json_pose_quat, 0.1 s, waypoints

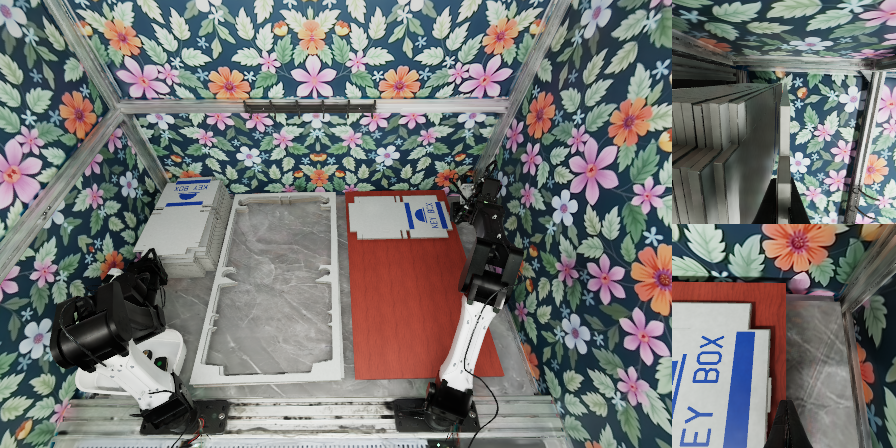R 596 -483 91, 68 1 -73, 2 -100 0, 0. L 398 473 142, 97 23 -9, 8 4 100, 7. Camera -107 -62 916, 62 0 -79, -1 -100 0
{"right": {"position": [0.596, -0.483, 0.091], "rotation": [0.002, -0.931, -0.010, -0.365], "gripper": 0.000}, "left": {"position": [0.398, 0.473, 0.142], "rotation": [0.424, 0.451, 0.583, 0.526], "gripper": 0.007}}

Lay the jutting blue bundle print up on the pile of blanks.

{"right": {"position": [0.596, -0.483, 0.092], "rotation": [0.001, -0.931, -0.008, -0.364]}, "left": {"position": [0.399, 0.472, 0.154], "rotation": [0.431, 0.451, 0.565, 0.539], "gripper": 0.000}}
